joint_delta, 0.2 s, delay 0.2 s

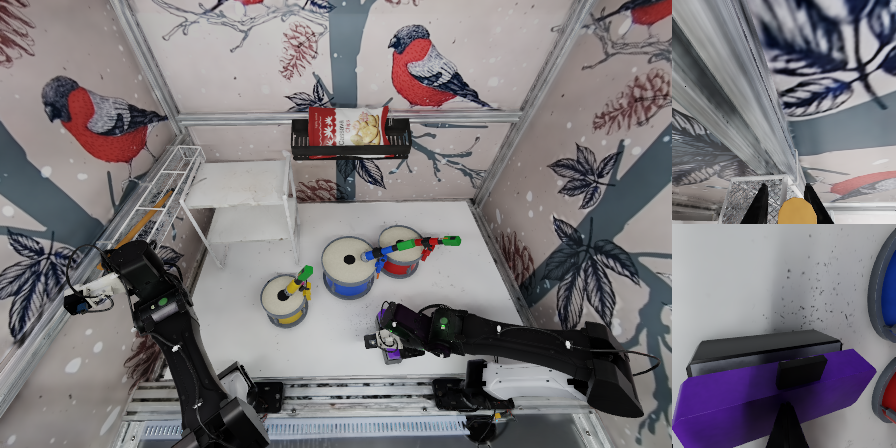R joints 66 65 40 -45 15 -36, 136 -109 95, 35 19 -92, 92 12 37, 0. L joints 38 52 52 -7 -24 -82, 219 560 373, 45 88 -12, 23 1 97, 23. Camera -124 59 879, 65 -1 -76, -1 -100 0

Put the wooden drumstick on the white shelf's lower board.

R570631584457589585500 L503498503503504498477
